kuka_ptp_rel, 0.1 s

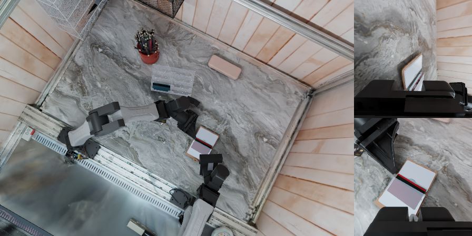R joints -3 50 15 -15 -23 -25, 209 -268 17, 61 35 -71, 50 -87 -1, 0. L joints -44 134 85 7 42 -52, 281 -161 26, -6 -87 -50, -17 -48 86, 14. Camera 188 -124 1182, 12 6 -99, 47 -88 0

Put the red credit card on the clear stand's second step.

L: PTP_REL {A1 0.05, A2 0.00, A3 -0.06, A4 0.00, A5 0.04, A6 0.05}
L: GRIP(14.5)
